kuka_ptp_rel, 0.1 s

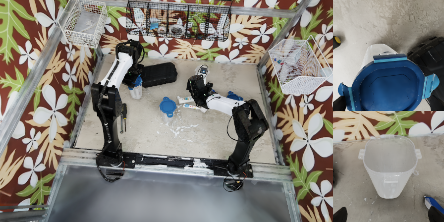R joints 33 105 64 5 36 23, 457 -117 126, 86 -12 -49, -14 -99 0, 93. L joints -9 115 112 -77 -7 -85, 419 257 161, 17 10 -98, 96 -25 14, 93. Camera -178 43 944, 47 2 -88, 7 -100 2

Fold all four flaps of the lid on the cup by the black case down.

R: PTP_REL {A1 -0.05, A2 0.11, A3 0.18, A4 -0.17, A5 -0.16, A6 0.02}
R: GRIP(94.2)
L: PTP_REL {A1 -0.01, A2 1.21, A3 1.74, A4 -1.43, A5 0.07, A6 -0.06}
L: GRIP(94.2)
